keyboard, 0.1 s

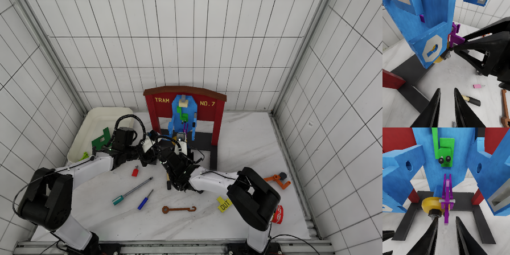R -33 728 502, 10 35 93, 100 -3 -9, 29. L -137 752 486, 77 54 35, 46 -8 -88, 24. Camera 880, 0 76 64, 100 0 0

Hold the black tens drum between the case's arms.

-
